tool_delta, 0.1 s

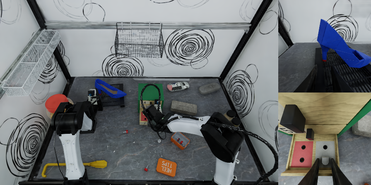R 103 807 481, 1 76 64, 100 0 -2, 30. L -260 792 627, 4 17 99, 100 0 -4, 35. Camera 861, 1 76 64, 100 -1 0

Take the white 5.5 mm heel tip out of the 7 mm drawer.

R500500500500500500493 L500500500500500500501
